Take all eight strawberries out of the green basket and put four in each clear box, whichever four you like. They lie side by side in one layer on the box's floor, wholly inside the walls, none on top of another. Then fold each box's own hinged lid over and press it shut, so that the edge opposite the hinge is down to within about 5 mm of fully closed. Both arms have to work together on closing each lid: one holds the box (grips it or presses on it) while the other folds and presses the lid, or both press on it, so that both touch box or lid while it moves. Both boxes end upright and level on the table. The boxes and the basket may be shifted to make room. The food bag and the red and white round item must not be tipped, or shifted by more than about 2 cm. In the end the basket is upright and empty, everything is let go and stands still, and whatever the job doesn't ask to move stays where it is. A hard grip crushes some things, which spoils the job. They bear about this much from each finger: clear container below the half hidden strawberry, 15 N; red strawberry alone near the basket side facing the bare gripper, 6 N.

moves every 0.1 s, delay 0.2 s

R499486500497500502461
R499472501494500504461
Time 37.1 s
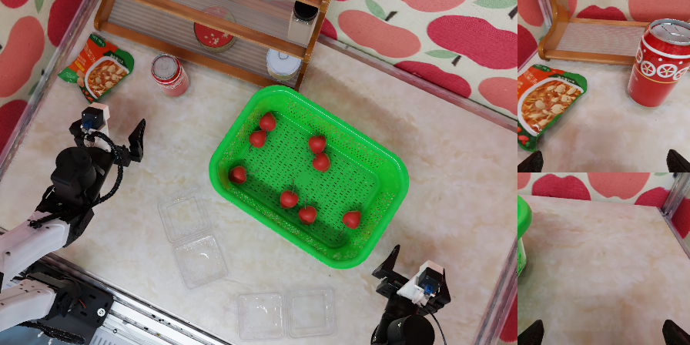C584 R579726230548542577587489451094 L422726304522544587597498476094

R497456504493500506479
R496451507492499506500
R488465505487499510500
R481479504483499512500
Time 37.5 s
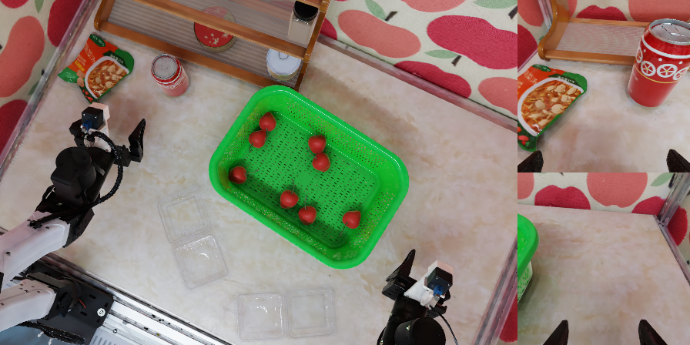C584 R579714231548542577587489451055 L422726304522544587597498476094

R474486507482500513500
R471486509483501512500
R468493513484502511500
R468501515484503511500
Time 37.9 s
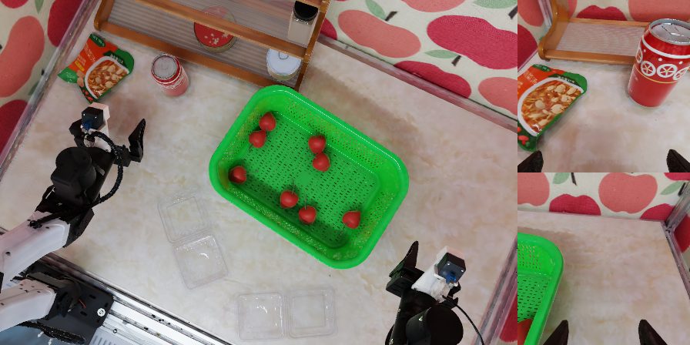C584 R574701236542553574589491456055 L422726304522544587597498476094

R467513517484504510500
R468516517484505509500
R470517518486505508500
R471516519488505508500
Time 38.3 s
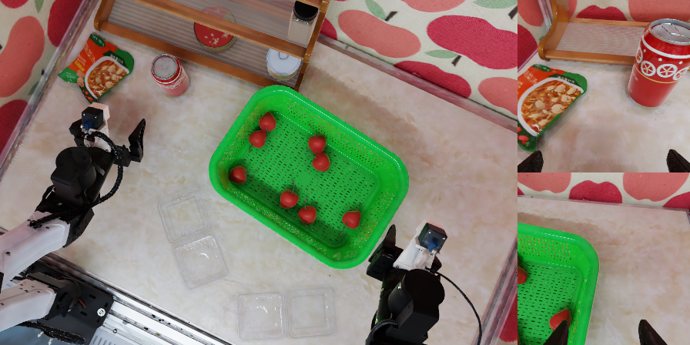C584 R562699244535566567591494459055 L422726304522544587597498476094

R472517519489505507500
R472518520489505507500
R471519521489504507500
R472519521489504507500
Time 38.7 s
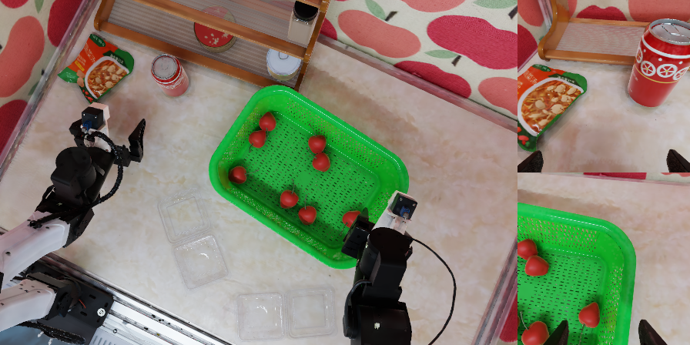C584 R551705252529576558591495460055 L422726304522544587597498476094

R472520521491504506500
R471520521492504505500
R471521521495504503500
R473521522497504501500
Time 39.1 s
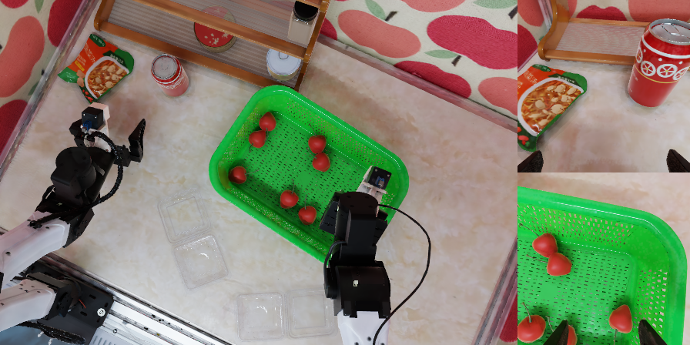C584 R542711260524583550592498460055 L422726304522544587597498476094

R482514515498504500500
R487511515499504499500
R490508515500504499500
R490508516500503499500
